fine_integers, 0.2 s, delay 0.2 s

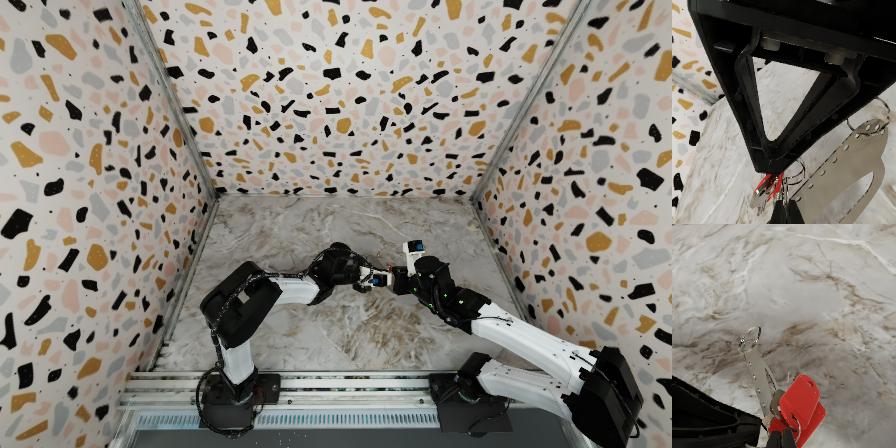R 277 -121 166, 76 35 -55, 26 -93 -25, 2. L 282 -88 148, 24 -93 -28, -77 0 -64, 2. Camera -144 77 874, 64 -3 -76, -1 -100 3
27726,-12121,16592,-24964,-1714,-12535,191,28188,-8838,14812,11756,-19464,16250,167

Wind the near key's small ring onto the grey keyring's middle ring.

27767,-12145,16724,-24917,-1658,-12618,0,28094,-8934,14994,11600,-19407,16276,0
